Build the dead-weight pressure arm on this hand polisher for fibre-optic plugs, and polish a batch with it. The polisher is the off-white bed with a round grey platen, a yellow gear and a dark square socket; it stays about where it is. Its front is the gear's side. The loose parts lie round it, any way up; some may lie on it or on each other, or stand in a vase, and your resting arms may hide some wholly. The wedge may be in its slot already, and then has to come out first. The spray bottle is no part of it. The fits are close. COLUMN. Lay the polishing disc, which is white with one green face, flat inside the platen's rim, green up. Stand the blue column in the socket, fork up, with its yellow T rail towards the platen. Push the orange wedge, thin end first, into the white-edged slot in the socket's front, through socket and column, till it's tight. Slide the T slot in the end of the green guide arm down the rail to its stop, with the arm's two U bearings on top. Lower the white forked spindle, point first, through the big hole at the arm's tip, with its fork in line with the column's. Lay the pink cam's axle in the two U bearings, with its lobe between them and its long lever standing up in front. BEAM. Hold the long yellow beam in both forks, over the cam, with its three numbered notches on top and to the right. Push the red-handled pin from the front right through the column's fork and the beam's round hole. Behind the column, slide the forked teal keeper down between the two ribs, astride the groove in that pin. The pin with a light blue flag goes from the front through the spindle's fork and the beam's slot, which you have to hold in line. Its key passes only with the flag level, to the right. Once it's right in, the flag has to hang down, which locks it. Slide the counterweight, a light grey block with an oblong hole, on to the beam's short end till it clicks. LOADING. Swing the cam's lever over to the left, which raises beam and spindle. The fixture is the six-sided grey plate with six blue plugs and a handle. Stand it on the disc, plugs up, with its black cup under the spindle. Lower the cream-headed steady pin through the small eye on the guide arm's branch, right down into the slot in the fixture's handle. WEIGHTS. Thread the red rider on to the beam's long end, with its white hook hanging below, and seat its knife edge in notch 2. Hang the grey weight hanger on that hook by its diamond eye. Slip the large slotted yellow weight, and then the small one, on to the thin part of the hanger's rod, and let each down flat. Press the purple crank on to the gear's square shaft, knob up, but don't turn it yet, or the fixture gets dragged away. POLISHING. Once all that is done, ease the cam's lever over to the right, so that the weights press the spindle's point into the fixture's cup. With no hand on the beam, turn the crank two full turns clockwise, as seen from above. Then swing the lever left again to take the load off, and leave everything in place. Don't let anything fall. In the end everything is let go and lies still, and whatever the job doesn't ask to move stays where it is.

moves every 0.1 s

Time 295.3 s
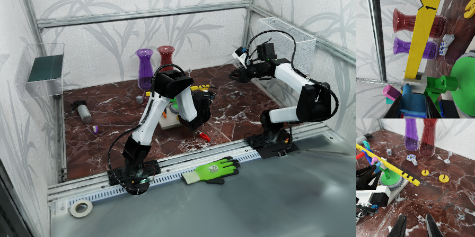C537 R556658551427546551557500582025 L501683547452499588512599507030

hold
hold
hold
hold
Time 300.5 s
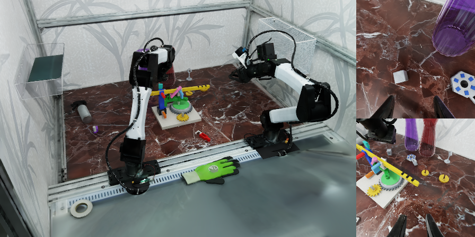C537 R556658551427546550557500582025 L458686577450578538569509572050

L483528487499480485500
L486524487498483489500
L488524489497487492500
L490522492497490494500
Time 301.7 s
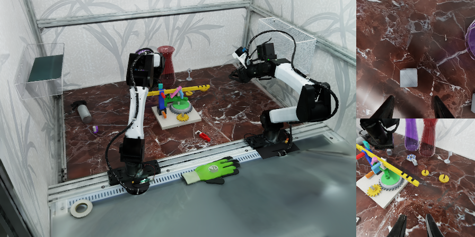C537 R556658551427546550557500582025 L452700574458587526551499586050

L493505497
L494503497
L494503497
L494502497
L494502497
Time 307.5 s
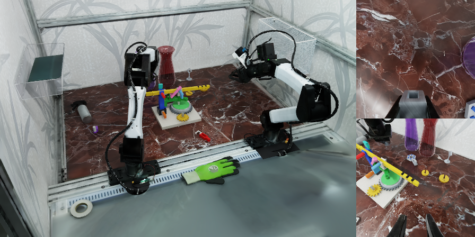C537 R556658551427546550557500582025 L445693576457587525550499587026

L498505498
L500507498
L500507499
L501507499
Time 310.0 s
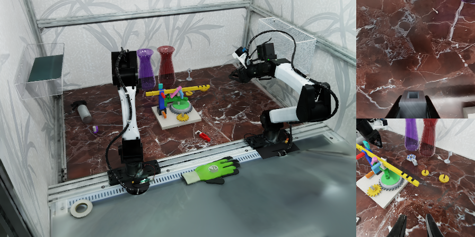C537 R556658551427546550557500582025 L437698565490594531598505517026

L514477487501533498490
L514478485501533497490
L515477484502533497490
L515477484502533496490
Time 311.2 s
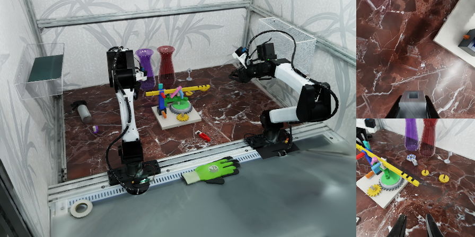C537 R556658551427546550557500582025 L444689548516596521577501437026

L523475478507532490490
L523474478508532490490
L522475479508529489490
L522475481508527489490
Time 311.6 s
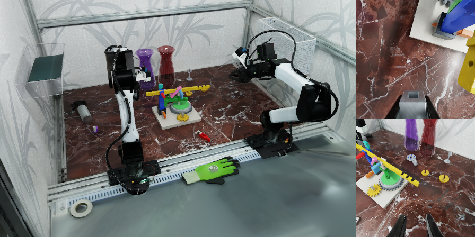C537 R556658551427546550557500582025 L447686542524595518560500420026

L520478485508522489490
L519481488507517490490
L518482491507514490490
L517482492506512490490
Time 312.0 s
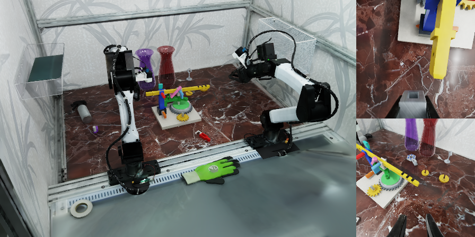C537 R556658551427546550557500582025 L449684539530594516545501411026

L518482493506511490490
L519482494506511490490
L518482495506508491490
L519483498506506491490
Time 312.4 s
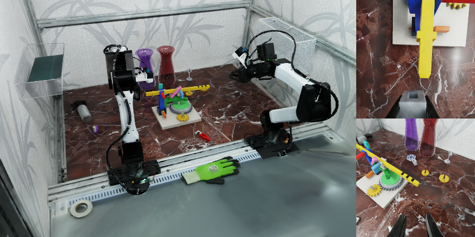C537 R556658551427546550557500582025 L450683538532594515539502408026

L521484499506505491490
L523485501505505491490
L523485502505505491490
L521485502505504491490
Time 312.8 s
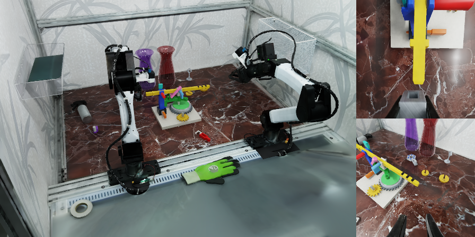C537 R556658551427546550557500582025 L452683537533593515536502407026

L517485502505503491490
L515485502505502491490
L514485502505502491490
L514485502505502492490
L514485502505502492490
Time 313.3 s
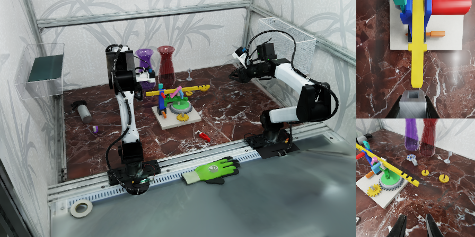C537 R556658551427546550557500582025 L453682537534593515536502407026

L513486502505502492490
L511488501504502493490
L508493501503501495490
L505497501501501497490
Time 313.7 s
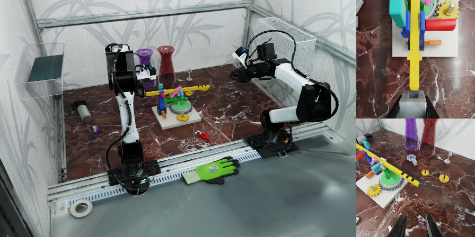C537 R556658551427546550557500582025 L455679538539590518535504407026

L502499500
hold
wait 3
L501501500
L502501501499501502490
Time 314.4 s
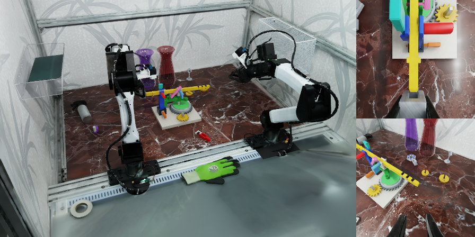C537 R556658551427546550557500582026 L456679538540590518535504406026

L502501501
L501501502
L500501502
L499501503
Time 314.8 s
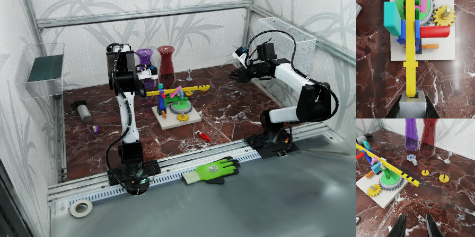C537 R556658551427546550557500582026 L458679538541590517533503406026

L500502503
L501501504
L501501504
L500501504
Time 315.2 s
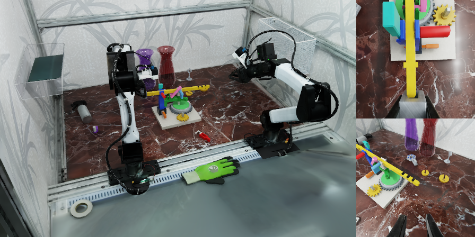C537 R556658551427546550557500582026 L458679538540590517533504406026

L500501504
L500501503
L500501503
L500501503
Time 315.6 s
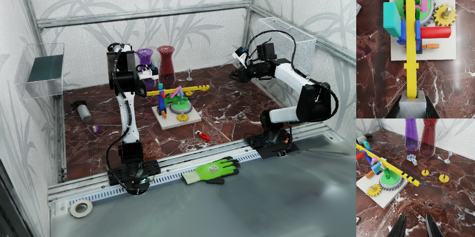C537 R556658551427546550557500582026 L458679538539590517533504406026

L500501503
L500501502
hold
hold
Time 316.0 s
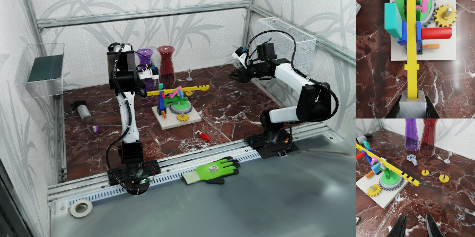C537 R556658551427546550557500582026 L458679538539591517534503406026

hold
L501501500
L503501500
L504501501
L505501501
L504501501
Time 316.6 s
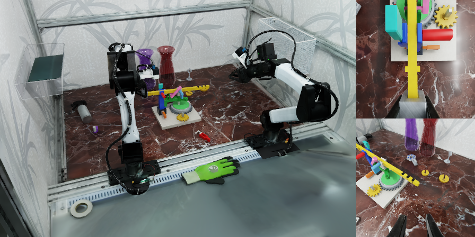C537 R556658551427546550557500582026 L459679538539591517534503406026

L503500501
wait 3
L503500500
L505501501
L507501502
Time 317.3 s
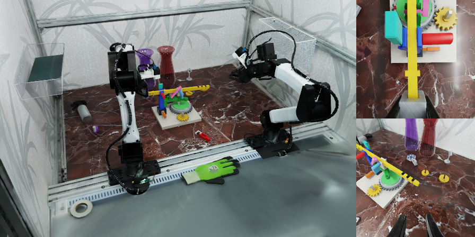C537 R556658551427546550557500582026 L460679539539591517534503406026

L508501502
L508501502499500501490
L508501502
L510500503
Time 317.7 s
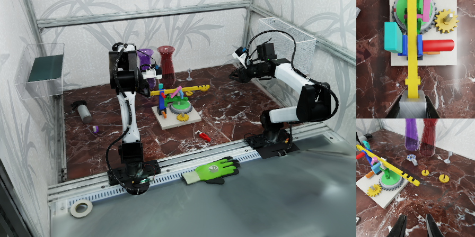C537 R556658551427546550557500582026 L462679540538591516534503406026

L509500503
L507500502500499500490
L506500502
L505499502
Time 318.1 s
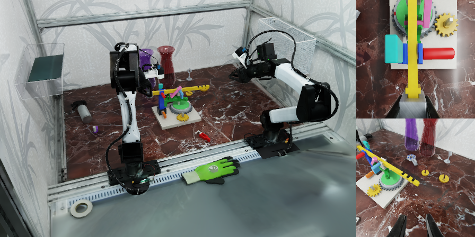C537 R556658551427546550557500582026 L464679540538591516535502406026

L505500502
L504500501
L502499501
hold
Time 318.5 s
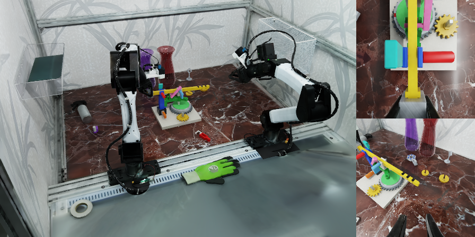C537 R556658551427546550557500582026 L465679541538591516535502406026

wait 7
R491503507497503501500 L501500500501500500517
R482507514494507502500 L501499500501500500517
R471510521492513504500 L498496499500500500515
R467511526492518505500 L491493496
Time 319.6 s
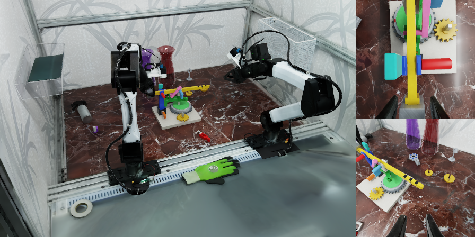C537 R551661552427548549558505582026 L467679541539591517533504406041

R475507526494520506500 L489494494498499501500
R475502526496523509500 L485490491496498501500
R471501524496525512500 L482484488496499501500
R475498519498521511500 L483486488496499501500
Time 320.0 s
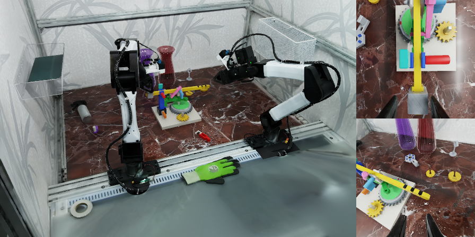C537 R540666556433551553568514572026 L465674542539590519534505406041

R477497515498520512500 L476486483497497501500
R479495512499520514500 L469486478497494500500
R476497509499520514500 L462480476498492500500
R473499503498519516500 L459477474502488500500
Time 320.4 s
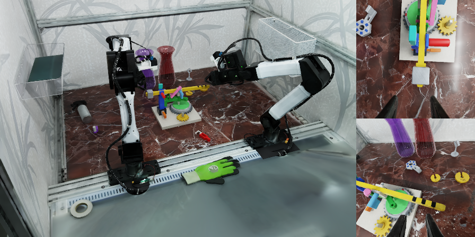C537 R531667557436548560575523562026 L457669540539590521540504408041

R475498502498520517500 L459480472504485500500
R479496501499519517500 L465487471503486499500
R478495496498519519500 L467494468502483499500
R476496492497520522500 L468498468502480498500
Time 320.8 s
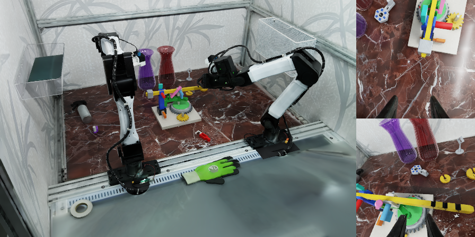C537 R520669553438541567579536550026 L445661532535588534555510417041

R475497484497520524500 L469499465503476498500
R478498482496520526500 L469496466506474499500
R483497480496521527500 L473496468507474500500
R487496480495521528500 L475499469507474499500
